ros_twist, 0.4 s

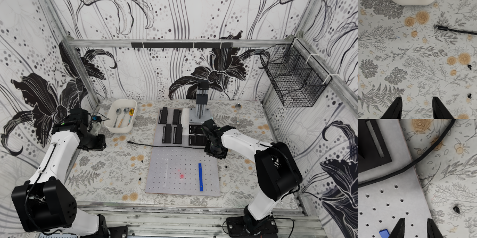R 309 -211 68, 22 -10 -97, -45 -89 -1, 25. L 334 328 176, 34 -4 -94, -12 -99 0, 38. Camera -128 -11 869, 65 -3 -76, -7 -100 -2

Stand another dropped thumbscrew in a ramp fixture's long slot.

right_twist: {linear: {x: -0.043, y: -0.083, z: -0.017}, angular: {x: 0.13, y: 0.29, z: -0.05}}
right_gripper: {position: 0.025}
left_twist: {linear: {x: 0.000, y: 0.000, z: 0.000}, angular: {x: 0.00, y: 0.00, z: 0.00}}
left_gripper: {position: 0.038}
